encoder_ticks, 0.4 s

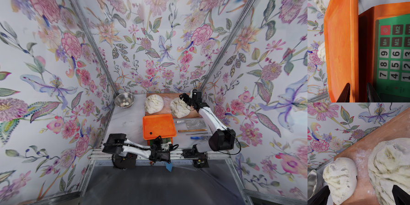R joints 5 85 73 -22 -9 39, 440 -237 257, 80 23 -55, -18 -78 -60, 92. L joints -97 88 49 -36 -57 7, 104 6 114, 83 -25 -51, -53 -4 -85, 22. Camera -127 59 893, 63 0 -78, 0 -100 0
2108,3012,2877,1797,1948,2490,92,939,3052,2602,1644,1397,2125,22

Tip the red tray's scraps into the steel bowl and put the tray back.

2108,3012,2877,1797,1948,2490,93,903,3045,2632,1573,1353,2047,24
